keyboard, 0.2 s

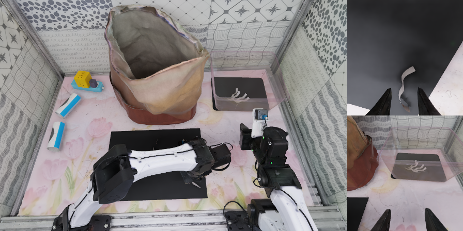R 252 668 382, -3 42 91, 100 -1 4, 43. L 49 809 260, -7 99 16, 92 0 39, 35. Camera 850, -2 84 54, 100 3 0

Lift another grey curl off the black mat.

L> a4 f9 s1 j1 x1
